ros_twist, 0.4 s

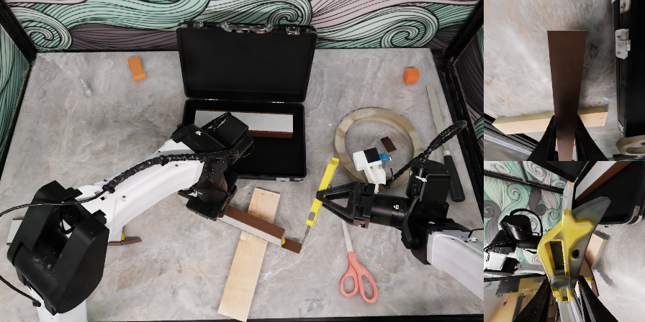R 272 -152 133, 28 94 -21, 11 -25 -96, 36. L 278 52 65, -4 -10 -99, 90 -44 1, 22. Camera -1 7 840, 45 0 -89, 0 -100 0

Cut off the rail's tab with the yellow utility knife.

right_twist: {linear: {x: 0.000, y: 0.001, z: -0.002}, angular: {x: -0.01, y: 0.02, z: 0.00}}
right_gripper: {position: 0.000}
left_twist: {linear: {x: 0.001, y: 0.000, z: 0.000}, angular: {x: 0.00, y: 0.00, z: 0.00}}
left_gripper: {position: 0.000}
